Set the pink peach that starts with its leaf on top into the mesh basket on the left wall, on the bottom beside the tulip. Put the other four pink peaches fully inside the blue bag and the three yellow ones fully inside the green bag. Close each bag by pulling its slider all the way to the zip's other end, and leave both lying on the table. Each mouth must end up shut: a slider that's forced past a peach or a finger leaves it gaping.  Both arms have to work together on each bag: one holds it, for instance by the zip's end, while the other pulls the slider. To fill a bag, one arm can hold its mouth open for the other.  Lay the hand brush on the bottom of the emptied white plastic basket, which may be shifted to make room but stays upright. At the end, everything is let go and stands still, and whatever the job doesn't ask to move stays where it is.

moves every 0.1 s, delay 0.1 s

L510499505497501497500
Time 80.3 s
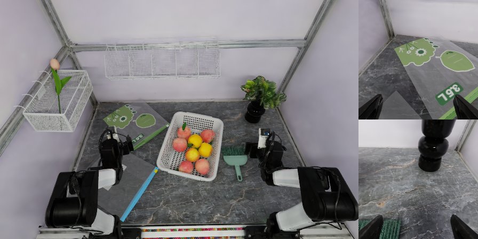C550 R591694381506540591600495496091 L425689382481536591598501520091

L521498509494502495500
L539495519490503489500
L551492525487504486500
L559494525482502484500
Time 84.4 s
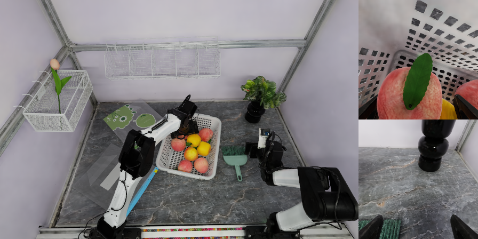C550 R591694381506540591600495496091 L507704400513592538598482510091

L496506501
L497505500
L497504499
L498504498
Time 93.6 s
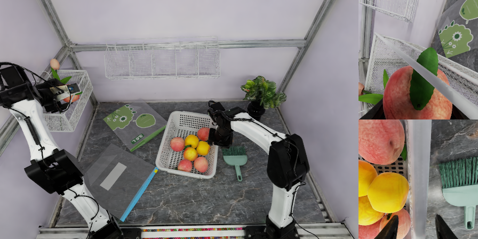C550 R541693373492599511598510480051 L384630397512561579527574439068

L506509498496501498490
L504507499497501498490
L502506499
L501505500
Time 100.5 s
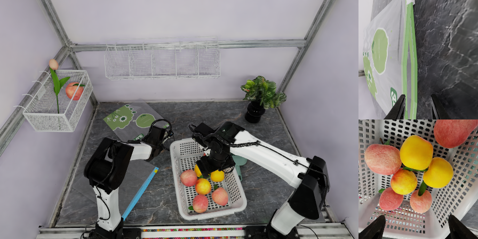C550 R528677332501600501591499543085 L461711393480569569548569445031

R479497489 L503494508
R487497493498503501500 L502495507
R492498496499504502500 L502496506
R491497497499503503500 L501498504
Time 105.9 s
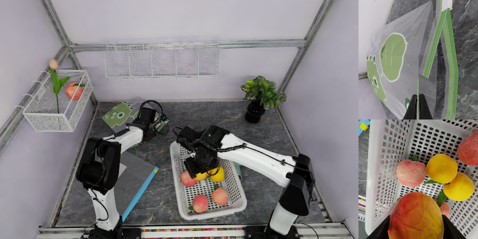C550 R515676334492599510589502545064 L455694402487576564554559440001

R435460533542489519490 L495459458469511477499
R427450539545492525490 L496457450466513475499
R424442540547495528490 L499455446464515474499
R426436537545499531490 L506461445467515478499
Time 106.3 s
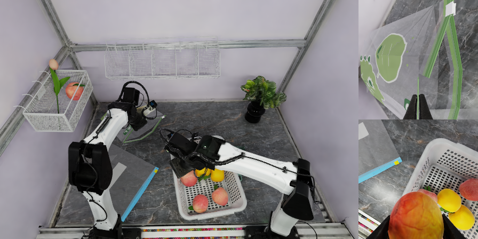C550 R497668339474588541582497557064 L449675398506588547561534428001

R429431533543502532490 L511470444469514481499
R441437527536503529490 L516478446475511487499
R452447523529504525490 L517476454482508491499
R469467516519504517490 L514484466488506494499
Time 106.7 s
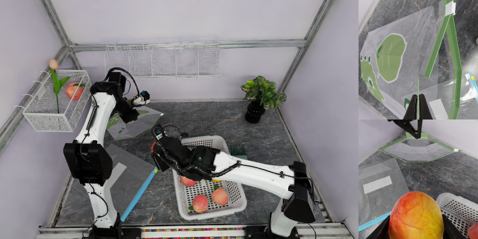C550 R477651347452554569581497558064 L449661388523594526558508419001

R481481510512503511490 L510493476492505495499
R489488505507502507490 L509503483493504496499
R491491502505502505490 L509504488495504496499
R492493501504502505490 L508503490496504497499
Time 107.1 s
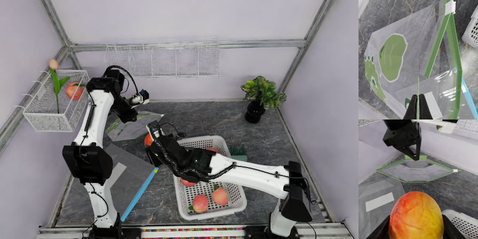C550 R474647350451546574582497557064 L450658385524594523558505419001

R492495501503501504490 L509503492497504496499
R493496500502501504490 L507503493497504497499
R496498501 L505503495498503498499
R498499500 L503501497
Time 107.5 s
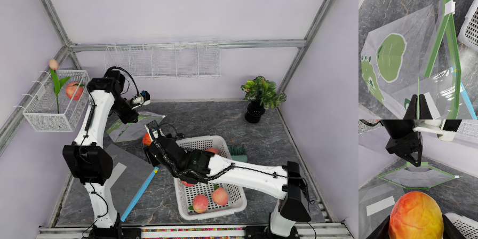C550 R473646350450543575583498556064 L451659383527594520556501417001

L502501499
hold
hold
R500502500
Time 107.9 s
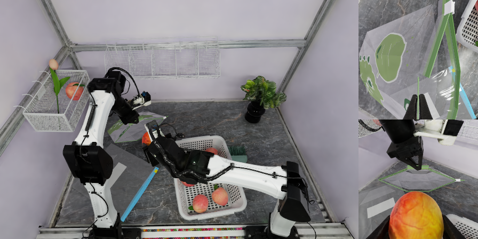C550 R472646350450542576583499556064 L452659383528594519555500416001

R500502500
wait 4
R495501511504500502490
R490500522508500505490
R482500539515500509490
R477496552520499513490
R474496554519499513490
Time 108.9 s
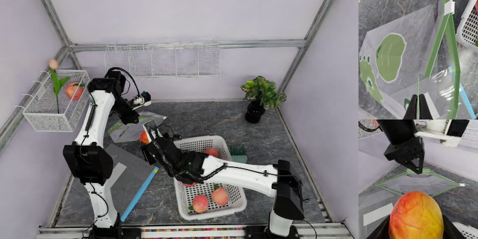C550 R469649356449535578583499555064 L452659383528594519555500416001

R473493548517498512490
R475495535513497510490
R476493529511497510490
R483496520509497509490
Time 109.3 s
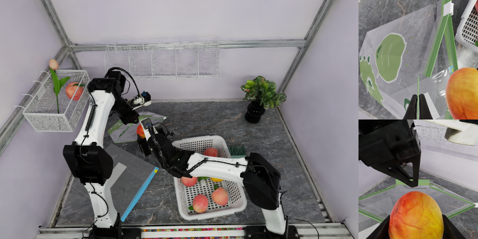C550 R462658370448524582584497554064 L452659383528594519555500416001

R489503515508498507490
R492511513505498505490
R493520514502498502490
R493525516500499500490
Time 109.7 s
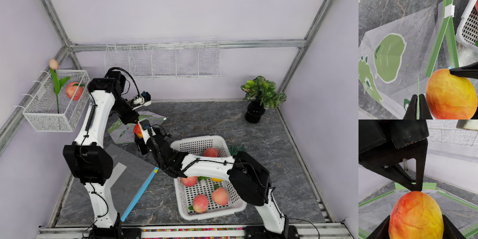C550 R458663374446518582583499555064 L452659383528594519555500416001

R492525517498499499490
R494510514
R495496510
R498488507501499503490
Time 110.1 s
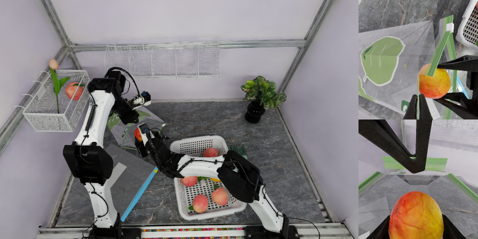C550 R456674377446522581583497556064 L452659383527594519555501416001

R498488507501499503490
R499489507
R499489507
R499491506
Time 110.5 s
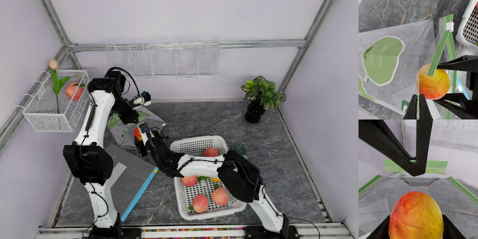C550 R456672377445521581583498556064 L452659383527594519555501416001

R500494503
hold
hold
hold
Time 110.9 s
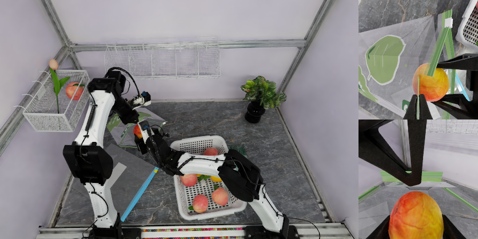C550 R455670379445519581583499556064 L452659383527594519555501416001

R500500499500500500525
R500500500500500500525
R501500500500501500520
R501501500
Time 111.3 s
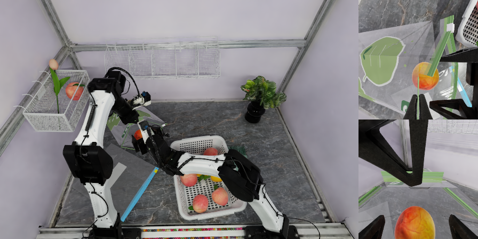C550 R455670378444519581582499557088 L452659383527594519555501416001

hold
hold
hold
hold
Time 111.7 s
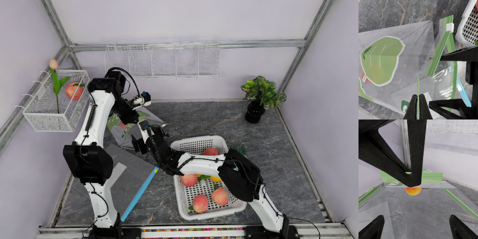C550 R455670378445519581582499557088 L452659383527594519555500416001

hold
R504490493501500500500
R508479487502500501500
R516464478
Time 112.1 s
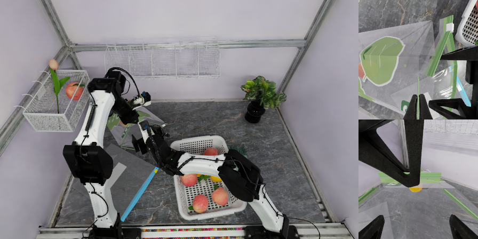C550 R456671379445519581583499556088 L452659383528594519555500416001

R521447470
R526433458499499500500
R530430451495499497500
R541452443485499489500
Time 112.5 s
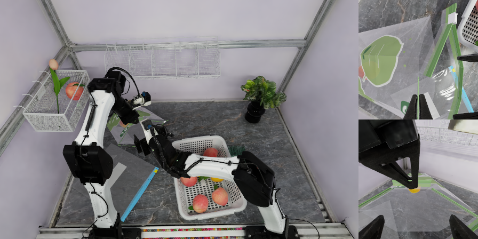C550 R461658370446519582583499556088 L452659383528594519555500416001

R551478439477499481500
R553512455479496467500
R552531472483492457500
R551545487487487451500
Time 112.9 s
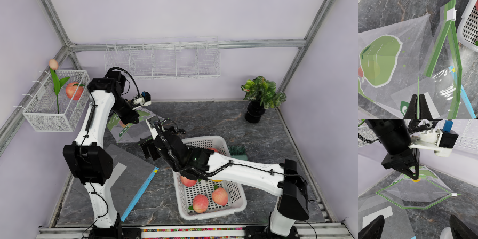C550 R473645355448538576581496558088 L452659383528594519555500416001

R552550492488482448500
R555546494487478450500
R554542492485474452500
R555542489480471455500
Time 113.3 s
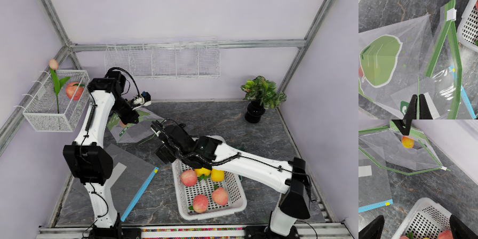C550 R490657356465569563563467571088 L452659383528594519555500416001

R556545485476469457500
R559546481472467460500
R560543476469465463500
R558536472466465469500
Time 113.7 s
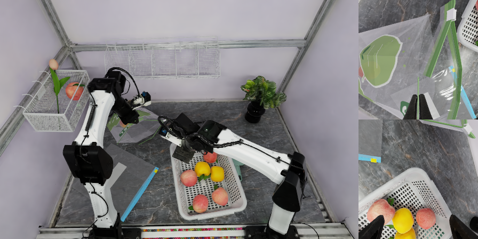C550 R506669357483590540531466589088 L452659383528594519555500416001

R556531470464466475500
R547523469467471481500
R538517469471476486500
R523509472479482491500
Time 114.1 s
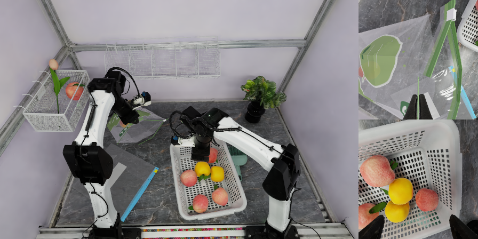C550 R520677355497599512504488599088 L452659383528594519555500416001

R514504476485488495500
R508501480489492497500
R506500483491494498500
R504500484492496499500
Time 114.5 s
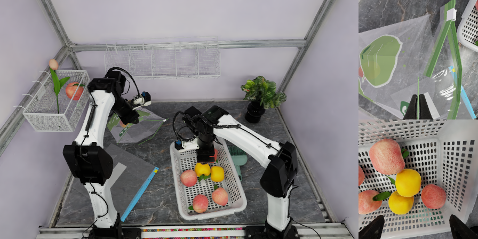C550 R522677353500600506497494600088 L452659383528594519555500416001

R504501485493496499500
R504501487494497499500
R504501491496498499500
R503501494497499499500
